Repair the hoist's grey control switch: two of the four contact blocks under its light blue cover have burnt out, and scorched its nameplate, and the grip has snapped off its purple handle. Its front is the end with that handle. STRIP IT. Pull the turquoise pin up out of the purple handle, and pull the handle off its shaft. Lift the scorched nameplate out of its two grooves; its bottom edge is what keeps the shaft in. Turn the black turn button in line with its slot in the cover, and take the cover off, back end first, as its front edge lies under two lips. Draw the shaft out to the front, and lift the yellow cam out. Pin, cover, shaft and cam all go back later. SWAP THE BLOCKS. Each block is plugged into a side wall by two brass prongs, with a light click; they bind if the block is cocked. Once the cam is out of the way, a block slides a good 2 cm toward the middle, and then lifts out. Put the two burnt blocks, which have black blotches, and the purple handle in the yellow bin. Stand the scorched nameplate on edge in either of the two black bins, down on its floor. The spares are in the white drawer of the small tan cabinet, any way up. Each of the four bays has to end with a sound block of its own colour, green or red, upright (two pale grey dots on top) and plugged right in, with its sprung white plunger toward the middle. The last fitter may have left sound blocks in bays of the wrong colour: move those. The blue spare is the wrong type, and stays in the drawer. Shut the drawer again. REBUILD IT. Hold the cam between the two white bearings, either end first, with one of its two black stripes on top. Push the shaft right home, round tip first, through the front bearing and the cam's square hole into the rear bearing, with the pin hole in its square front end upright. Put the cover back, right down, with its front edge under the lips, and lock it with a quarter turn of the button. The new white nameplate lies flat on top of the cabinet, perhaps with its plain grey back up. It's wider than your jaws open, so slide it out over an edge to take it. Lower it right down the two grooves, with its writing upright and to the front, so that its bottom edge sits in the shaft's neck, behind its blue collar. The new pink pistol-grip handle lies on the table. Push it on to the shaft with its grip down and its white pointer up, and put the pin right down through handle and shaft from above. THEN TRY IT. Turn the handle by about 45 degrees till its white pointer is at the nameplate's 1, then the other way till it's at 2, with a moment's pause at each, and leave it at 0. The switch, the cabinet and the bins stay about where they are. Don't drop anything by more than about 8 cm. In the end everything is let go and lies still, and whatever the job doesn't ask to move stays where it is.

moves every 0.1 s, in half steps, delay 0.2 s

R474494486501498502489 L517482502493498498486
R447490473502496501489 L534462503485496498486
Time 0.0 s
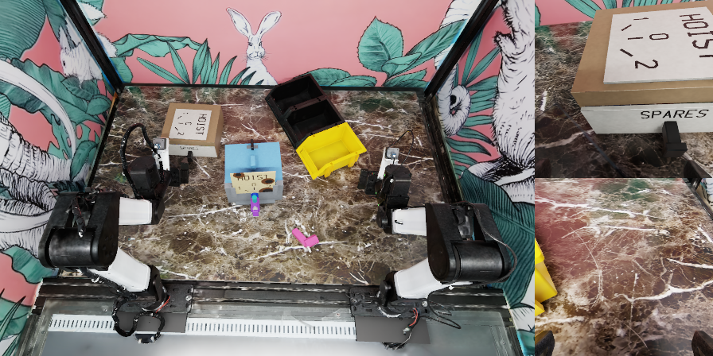C562 R586709368516550585599491487094 L422705372500548588599509495094

R432484463502496501494 L543444507482496496492
R434474462505500503494 L549428512482492496490
R442472462505504503494 L549446503474488495491
R442478456505506503500 L552462494465488495495
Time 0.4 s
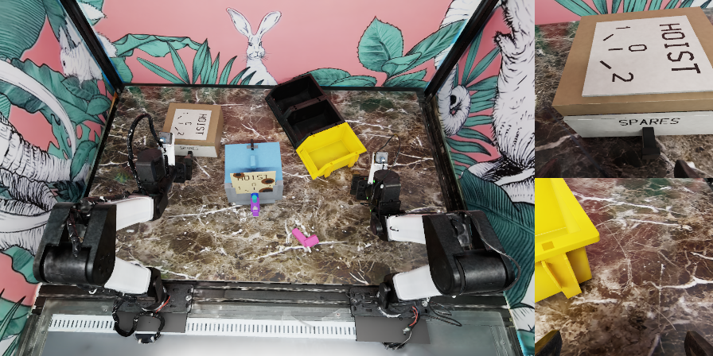C562 R576708363510551586599491493082 L428699373501552586599508494078

R468488465501508502500 L530482488470488498500
R472492464501510502495 L527478486472486497492
R465488464501510502495 L536472486470486498492
R446482455503506503500 L552454494470486498500
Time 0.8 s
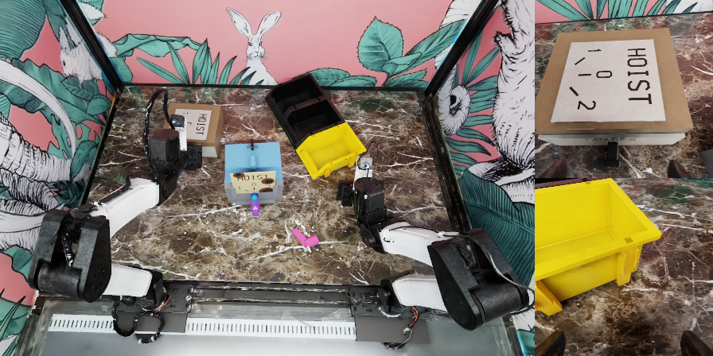C562 R564705358506549587600493497077 L438692375502561579600505494069

R466486468502508501500 L539462498479490498500
R473484470502512501500 L535482491473488499493
R466482468502512501500 L535496484467486501493
R444472461505508503500 L551480490465486501500
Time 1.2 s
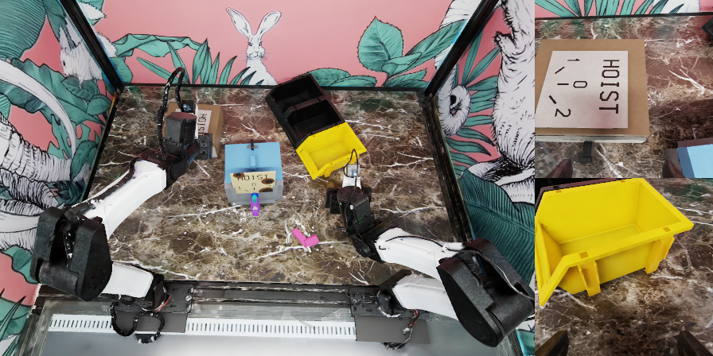C562 R555704352503549587600494500074 L447684376502568573600502496062

R461466479509508504500 L541478491475490501500
R466462482510512506492 L536480488475488501492
R461464478509512504492 L539488483469488502492
R440460469510508506500 L554480492468486503495
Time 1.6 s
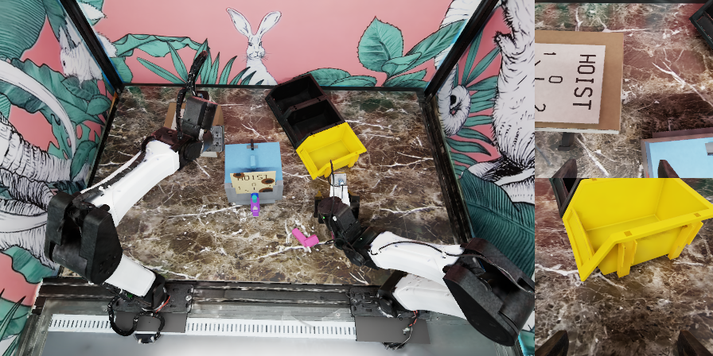C562 R546703345501550587600494502070 L457680376502577563600499498053

R457464481509510504500 L541486489476490502500
R468472480507512502500 L536492482472490504490
R464476475506512500500 L538496479468488505490
R445470465506508500500 L557488489466488503495
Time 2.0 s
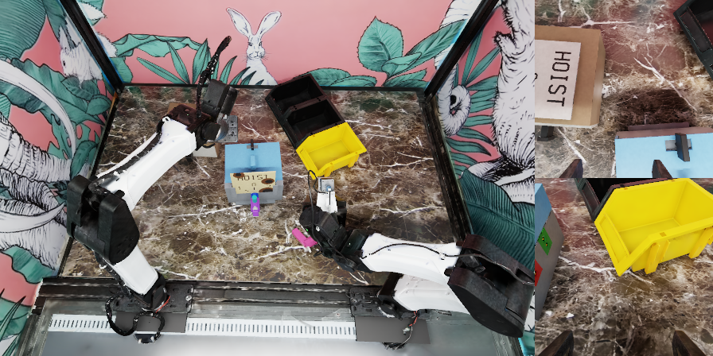C562 R536700340497548587600497505067 L467676377502583556600497500047

R461472478506508500500 L543496482474492503500
R468472480509510502492 L534518472469492502483
R464474475508510500492 L529536469466492503483
R445470465508506500500 L545538484465490501491
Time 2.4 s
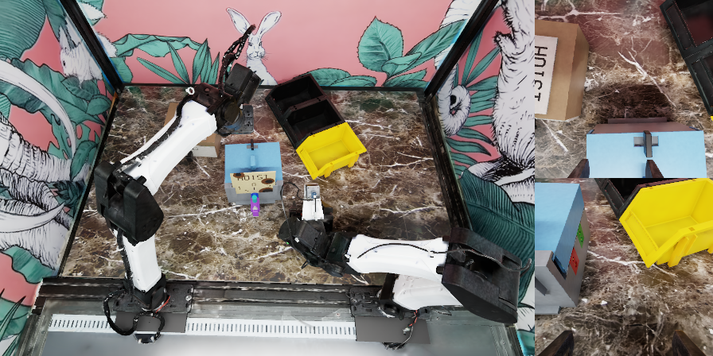C562 R526698334495548587600498507065 L477673378501588547600497504035

R434466462509506502500 L533536483471492502500
R439464467511508501500 L514526474478496504500
R444468468510508499500 L494512471485496504500
R444468468512506497490 L490500480492498502500
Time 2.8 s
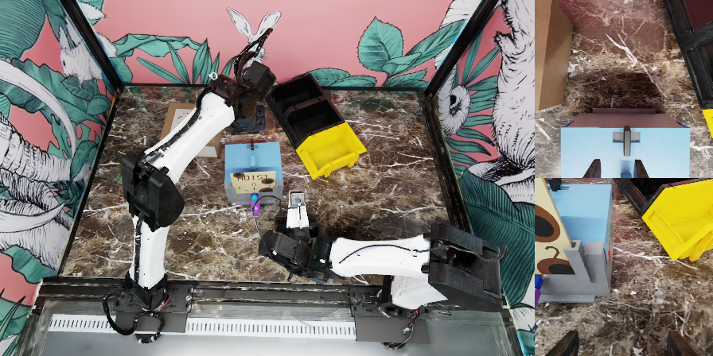C562 R514695328492548587600500509059 L483678379500593537600497508023

R446468469512506497490 L492498486494498502500
R449470472512504497495 L492496488
R468474482512506497500 L493496489
R475478492511506495489 L496494493
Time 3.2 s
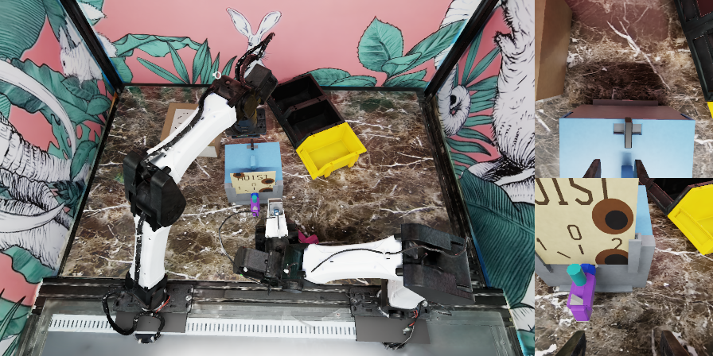C562 R502693322490548587599502510050 L483679377499594533600498508023

R477480500513506494489 L498494499
R474480503513504494493 L500494500
R478480502512502497500 L501496502
R482480503512502497500 L501496502
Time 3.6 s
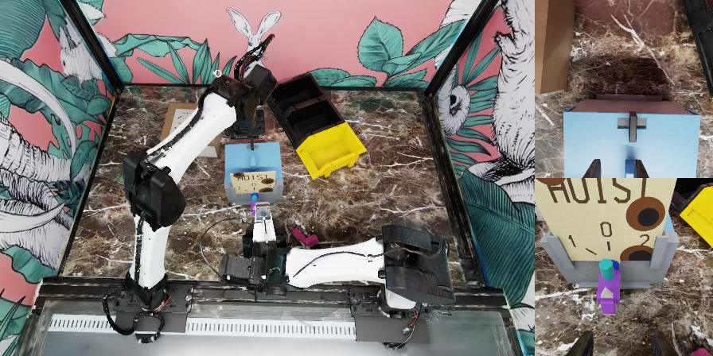C562 R495692319490547588599502510040 L482679375498595531600499509023

R485480504512502497500 L501496502
R483480505512502497500
R482480503512502497500
R482478503512502497500
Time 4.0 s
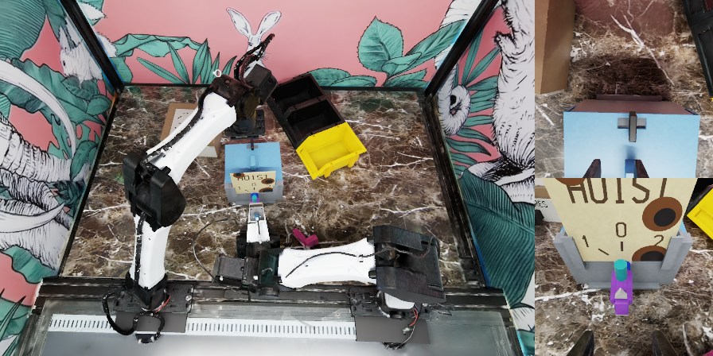C562 R492693319489547588599503510039 L482679376499595531600499509023

R486480502512502497500
R493480504511502495500
R499482504513502494500
R501480504511502495500
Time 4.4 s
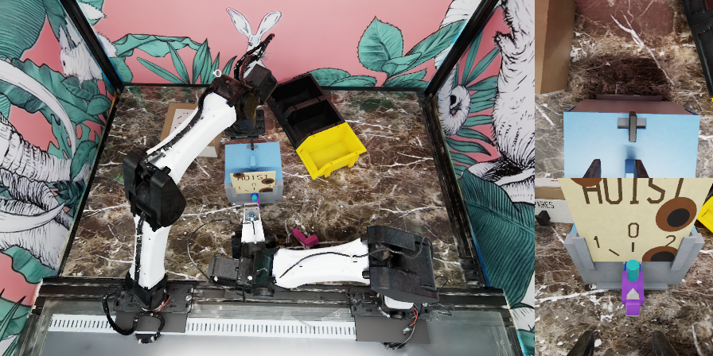C562 R489692319489547588599504511039 L482679376499595531600499509023

R501480504511502495500
R501482504511502495500
R501484504511502495500
R503490503507502494500
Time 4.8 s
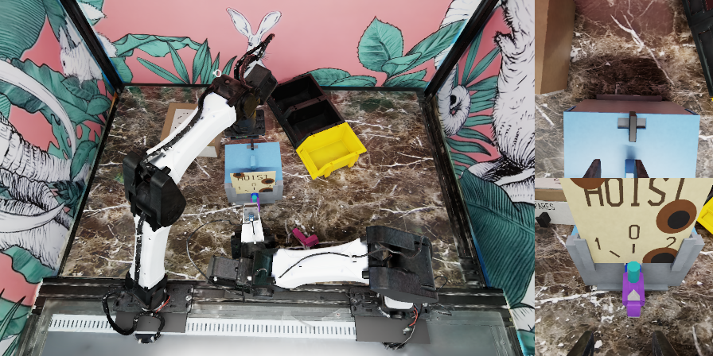C562 R489691319489545589599503511039 L482679376499595531600499509023

R504494501505500495500
hold
hold
hold
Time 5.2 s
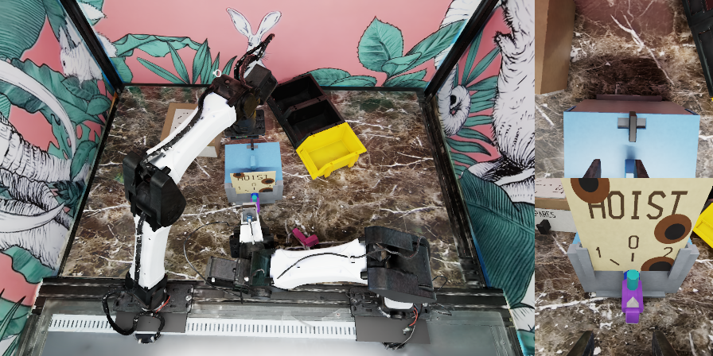C562 R489690320490542590599501510039 L482679376499595531600499509023

hold
hold
R505512519 L510516508
R510522537498502501500 L520534513
R511528549 L523548515502498499500
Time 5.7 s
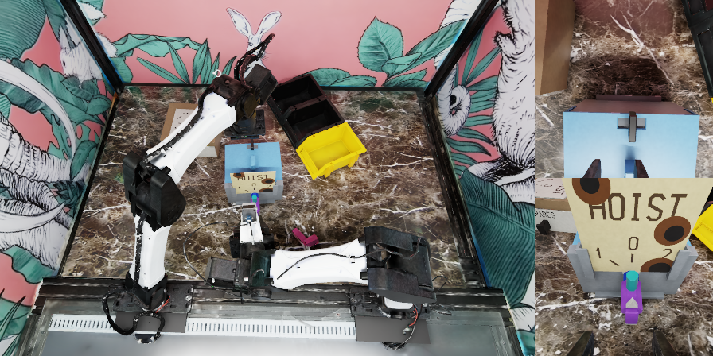C562 R489690320490542590599500511039 L482679376499595532600498509023

R507530556497502505500 L520566513
R497528551496500507500 L514580506
R489528542494496508500 L507580504495498505500
R484526531494494508500 L505568505495498505500
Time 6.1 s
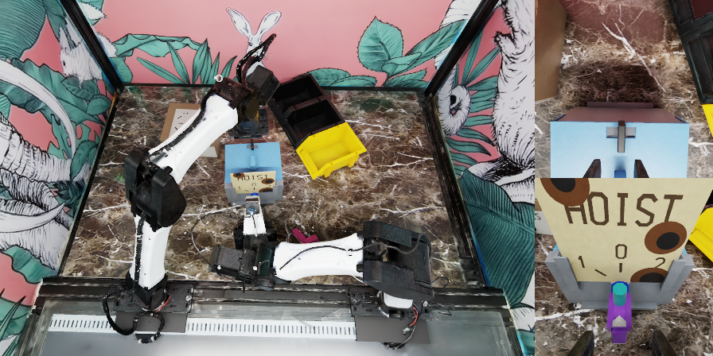C562 R491693326494540591600497508039 L485681378501594535599496509023

R484530525493494506500 L503560503497498505500
R487530520493494504500 L503556503497498505500
R489530520493496504500 L500560500495500505500
R491528521493496504500 L499554498495500505500
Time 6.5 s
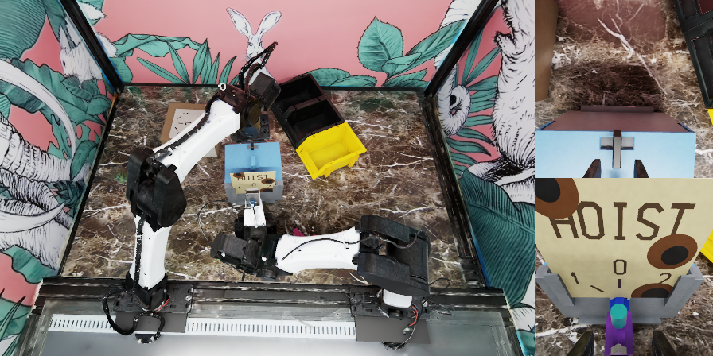C562 R491694332493539592600498508039 L486686378501594535599495509023

R492526517493496506500 L499548498495500505500
R492526515491496506500 L497546497495500505500
R492526515491496506500 L497546497495500505500
R493526512491496506500 L496544495494500508500
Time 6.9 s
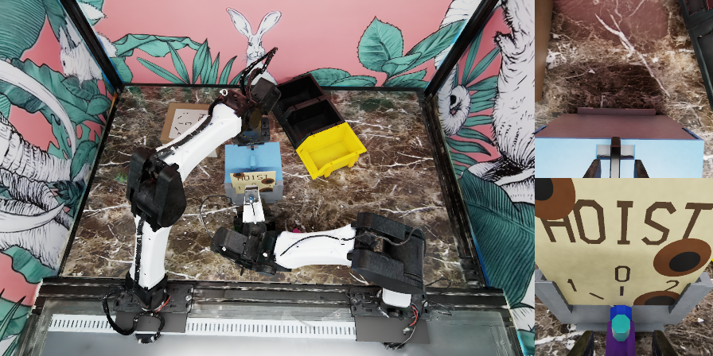C562 R490695334493539592600498508039 L486690379502594535599495509023

R492522508493496506500 L496536495493500506500
R493520504493496506500 L496532495493500506500
R494520502493496506500 L496532495493500506500
R494520502493496506500 L496532495493500506500
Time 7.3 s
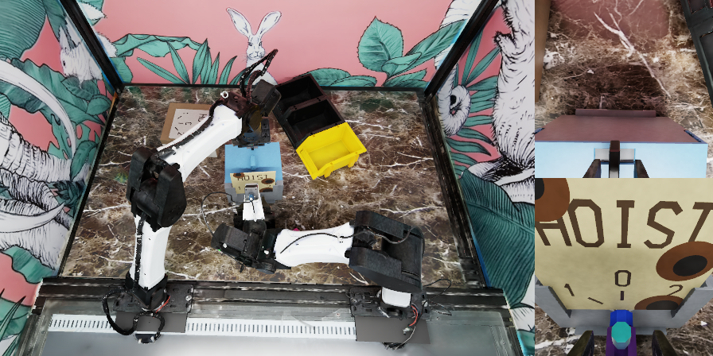C562 R490696336493540592600498508039 L486691379502594535599495509023

R494520502493496506500 L496534495493500506500
R495518504495496504462 L496532495493500506477
R497512503495498504462 L496530495495500505477
R496504501497498503485 L499522496497500503493
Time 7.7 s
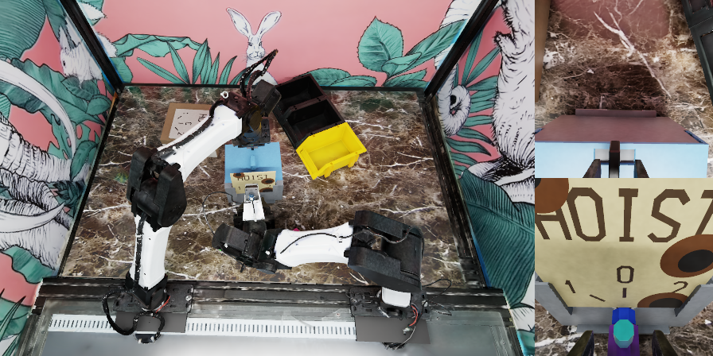C562 R490697336492541591600499509027 L486692379501594535599496509015

R496502501497498503489 L501524496495500504494
R496502501497498503489 L501524496495500504494
R496502501497498503489 L501522496
R496502499 L501522496
R496502499 L501522496
R498504501 L501522496
R498502501 L499522496
R496502499 L501522496497516503494
R496504499 L501522496497534505494
R496502499 L501522496497548505494
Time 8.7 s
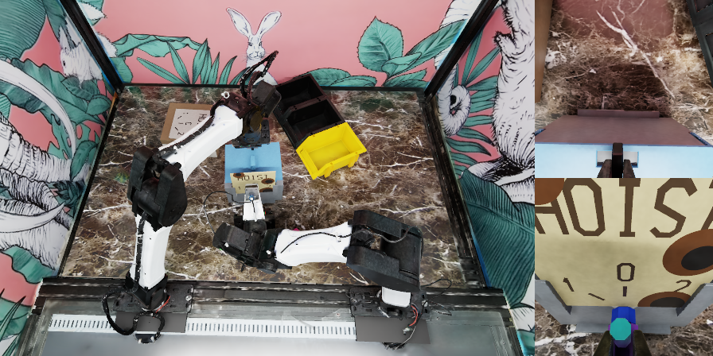C562 R490698336492541591600499510013 L486692379500594535599496510008

R496502501 L503522495497558505494
R496502499 L504522493495562505494
R496502499 L506522492495566505494
R496502501 L506522492495566505494
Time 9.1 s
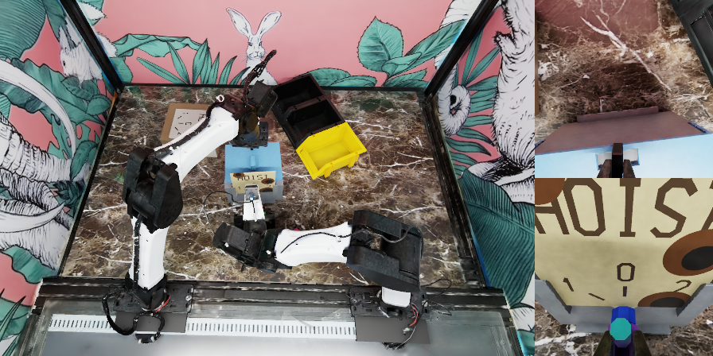C562 R490698336492541591600499510013 L486692379507593535599498488008

R496502501 L504522493495568505494
R496502499 L504522493497568503494
R496502499 L504522493497568503494
R496502499 L504522493497568503494
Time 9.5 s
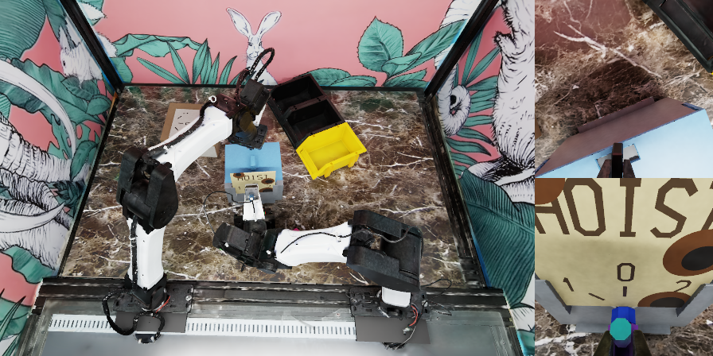C562 R490698336492541591600499510013 L486692380514594532593499464008

R496502501 L504522493497566503494
R496502499 L502522493499566504494
R496502499 L502522493497566505494
R496502499 L502522493497566505494
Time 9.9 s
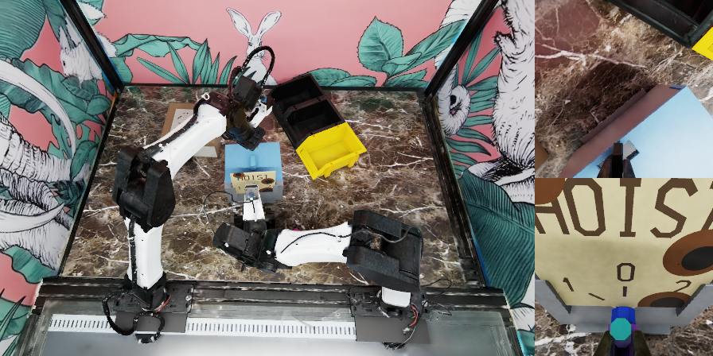C562 R490698336492541591600498510012 L487692380523594526577499436008

R496502501 L500522494497566505494
R496502499 L500522492497566505494
R496502499 L500522492498566507494
R496502499 L500522492498566507494
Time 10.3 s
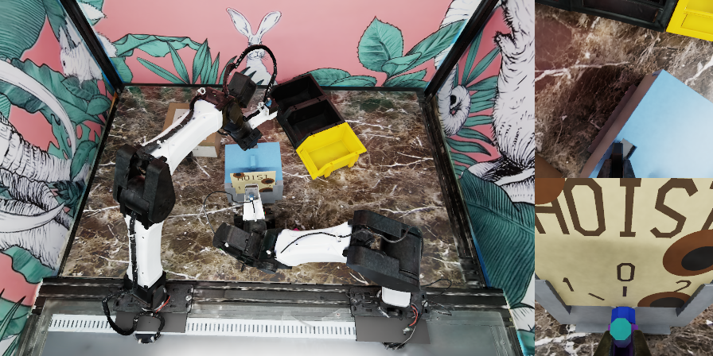C562 R490698336492541591600498510012 L487692380529594520558499418008

R496502499 L500522492500566506494
R496502501 L498522492500564506494
R496502499 L496522495500564506494
R496502499 L495522495500548506494
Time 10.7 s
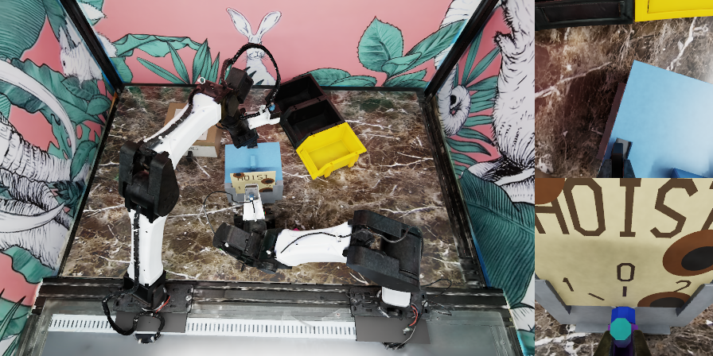C562 R490698336492541591599498510012 L488692380533594509529499404008

R496502499 L495522495500532506494
R496502499 L495522497499518504494
R496502499 L495522497499512504494
R496504499 L495522497497510505494
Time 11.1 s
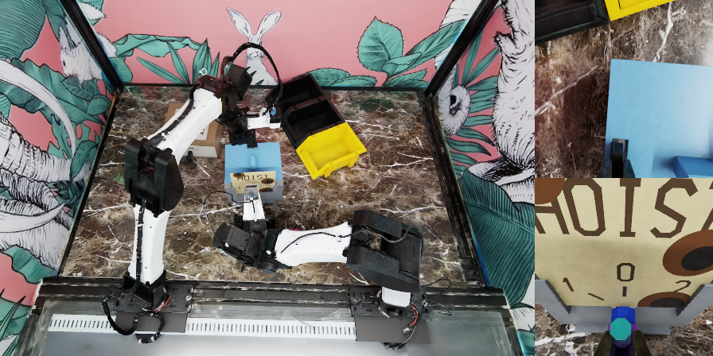C562 R490698336492541591599498510012 L488692380534594505513500401008

R496502499 L495522497497508505494
R496502499 L495522497497508505494
R496502499 L493522498497508505494
R496502499 L493522498497506505494
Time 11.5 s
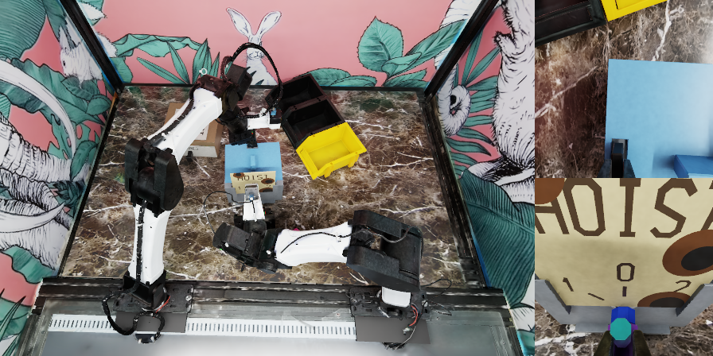C562 R490698336492541591600498510012 L488692380534594504511501401008

R496502499 L495522497497506505494
R496486499 L495522497497506505494
R496468499 L495522497497506503494
R498448501 L493522498497506505494
R498430501 L493522498497506505494
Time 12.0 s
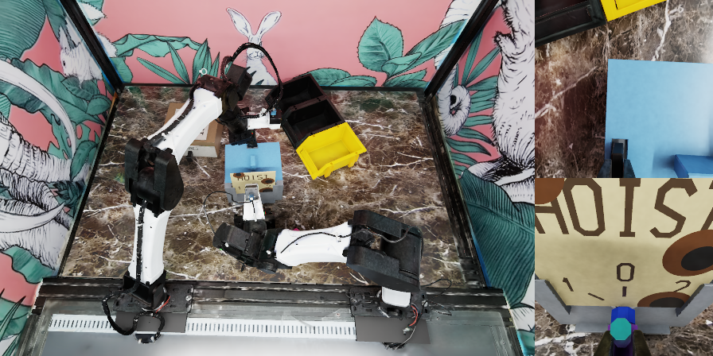C562 R490698336492541591599498510012 L488692380534594504511501401008

R500402500495502505490 L495522497497506503494
R504380499491504506490 L495522497497506505494
R532388495477508508490 L495522497497506505494
R561408489465510508490 L493522498497506505494
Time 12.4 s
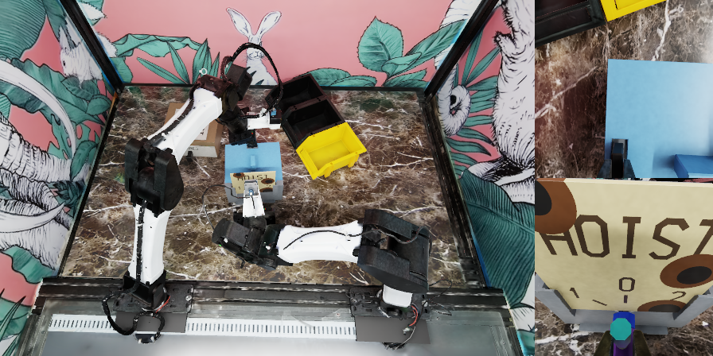C562 R489692336490545589599499511012 L488692380534594504511501401008

R593446483454512504490 L493522498497506503516
R603476476449512502490 L495522497497506503516
R604498470447512502490 L495522497497504503512
R601506466445512503490 L497506497
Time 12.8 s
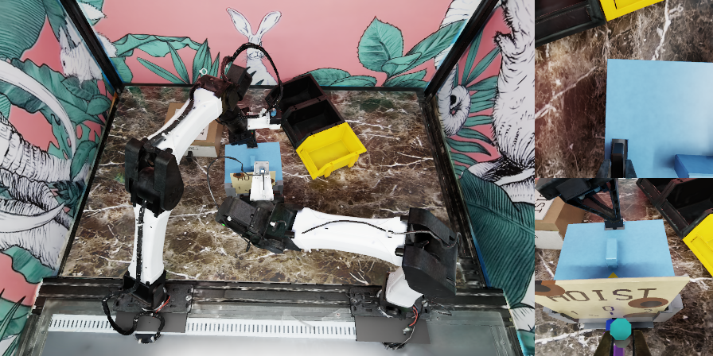C562 R498681337492561579600507505012 L488694380532595503509500400021

R598514465445510505490 L498468501
R598522463445510505490 L498450499
R597532459445508503490 L498432499502500499500
R592536458443508503490 L499418496
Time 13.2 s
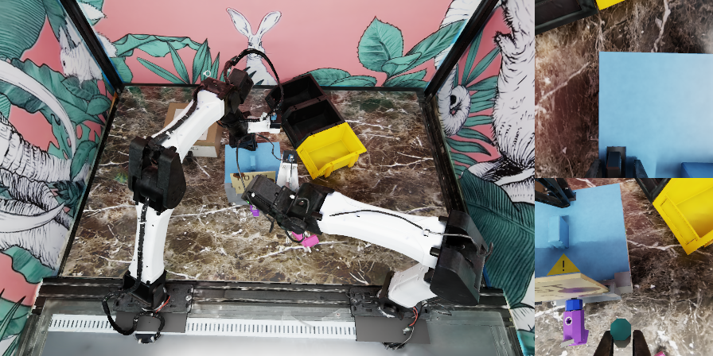C562 R510682335494577563599510497012 L488696380531595501508499400022

R588538457443506505490 L498422478503500510509
R585538456443504505490 L496434455499498519509
R583540455443502505490 L498452430498498530513
R579538454443500505490 L498462416499496534508
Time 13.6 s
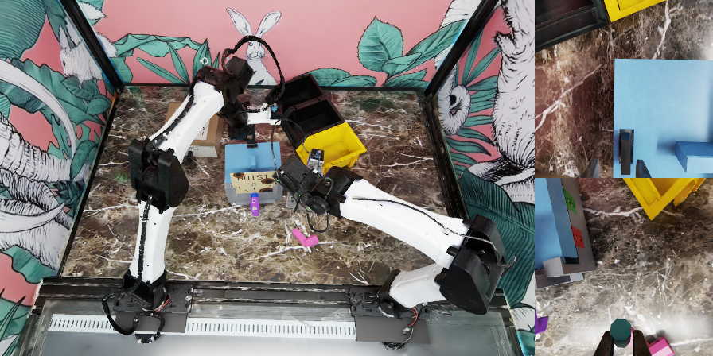C562 R525689334495591541598512485012 L488687381529596504508502400028

R576540452444498507490 L491478415502492537516
R574542451444498507490 L484480417506490538512
R571546449441498506490 L482466449511488526506
R569550450439496506490 L482454478513488511500
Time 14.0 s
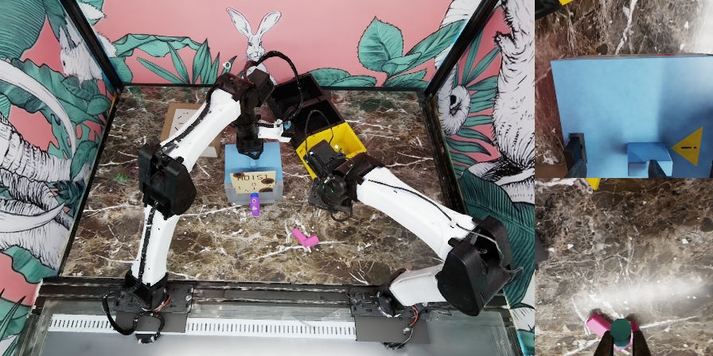C562 R540697332492599514596512474012 L490690367507600499503499400049

R567552449439496506490 L482450496513488501500
R566550447440496508490 L481450499510488497500
R542530449454494506490 L485450498509490495500
R532526452458494507490 L487450497509492494500
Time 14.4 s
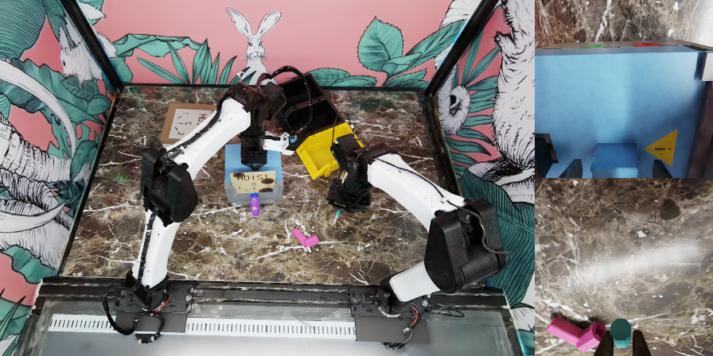C562 R550706330489599492594507467012 L490691364500600501504501400049

R525522454460494507490 L489454497507494494500
R527526455458496505490 L491468496503496495500
R522516459466498503490 L495488497
R511508464476496502490
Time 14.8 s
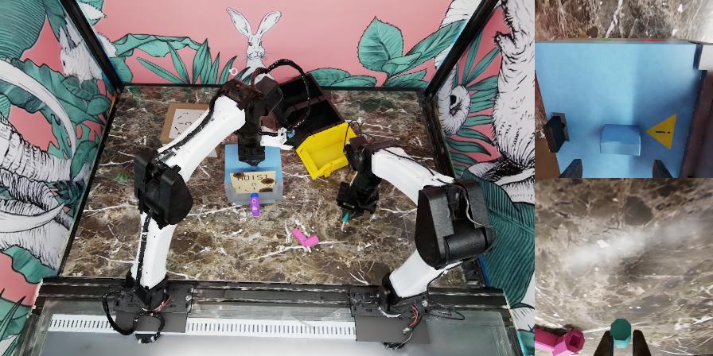C562 R556713328486596476594505466012 L489685364502600506507505400049

R502502468482496503490 L504504499
R502506468482496503490 L506504500
R502510468482498501490 L507504502
R502508470484498500490 L507504502
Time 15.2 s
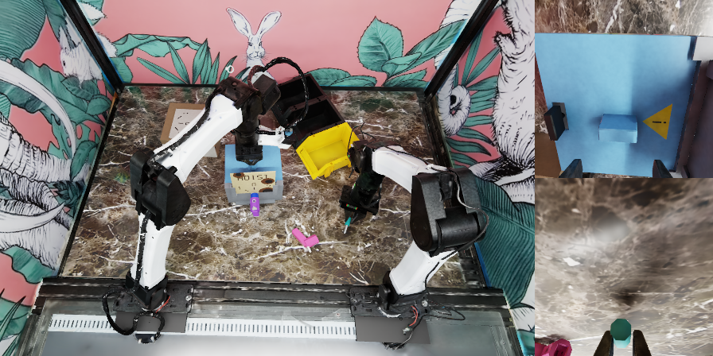C562 R558717327484594469594504465012 L488684363501600505508505400049

R500500471485498500490 L507504502
R501494473485498500490 L504508501
R502492470485498500490 L502508501
R502492470485498500490 L502510499
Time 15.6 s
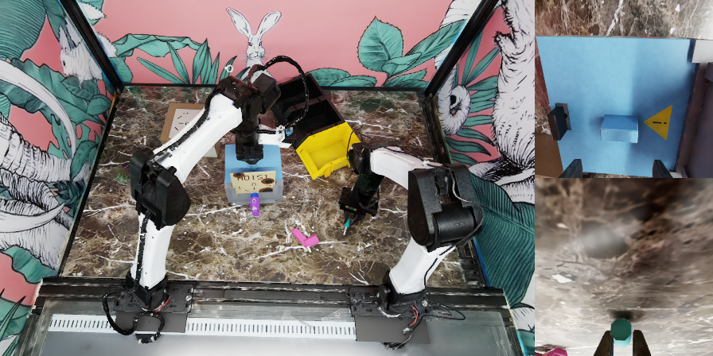C562 R558719327484593468594504465012 L488683364502600506508505400049

R502490470485498500490 L502510499
R502490470485498500490 L500506500
R502496470485498500490
R501500473487500499490
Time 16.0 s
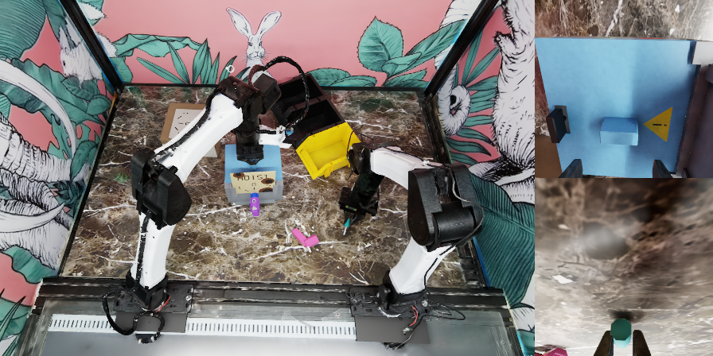C562 R558719327484593467594504466012 L489684364502600505508505400049

R502506479489500499490
R502508483491500498490
R502508485493500498490
R502508485493500498490
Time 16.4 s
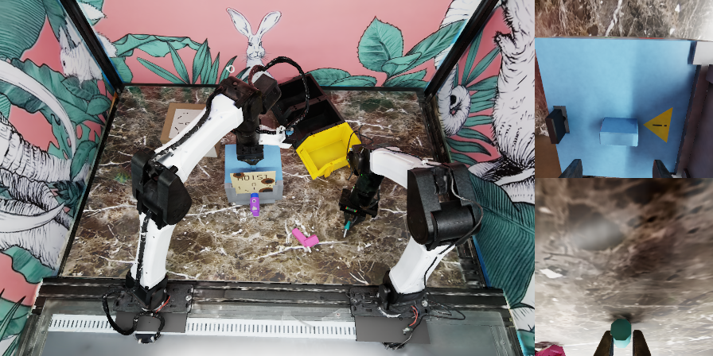C562 R558719325484592465594503466012 L489684364502600505508505400049

R502508485493500498490
R502508485493500498490
R502508485493500498490
R502508485493500498490
R502508485493500498517
R502508485493500498517
R502508485493500498514
R501500496
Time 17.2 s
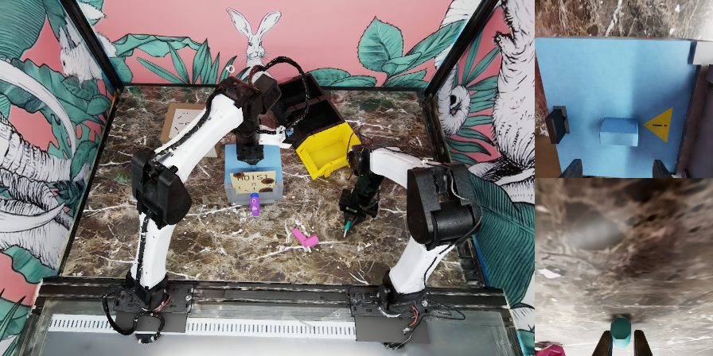C562 R558720324484592463594503465020 L489684364502600505508505400049

R501496502
R501496502
R501496502
R501496502
R501496502
R501496502
R501496502
R501496502
R501496502
R501496502
R501496502
R501496502
R501496502
R501496502
hold
